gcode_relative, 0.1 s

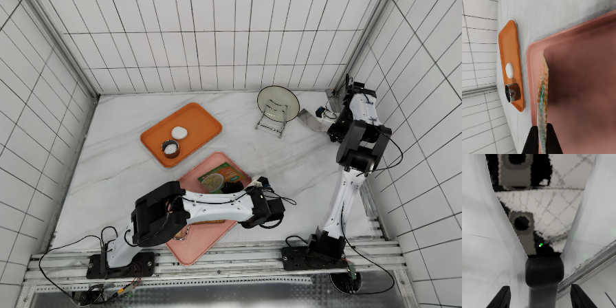R 470 -502 29, 7 -10 -99, 73 -68 12, 58. L 227 -37 91, 78 30 -55, -47 -31 -83, 5. Camera -103 -25 847, 52 -3 -86, -4 -100 1

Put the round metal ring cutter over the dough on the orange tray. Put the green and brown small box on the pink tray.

T1 G91 G1 X-0.5 Y0.0 Z-0.1 A0.0 B0.0 C0.0 S57.4
T2 G91 G1 X-1.6 Y-1.2 Z-5.3 A-0.5 B0.9 C0.0 S18.7
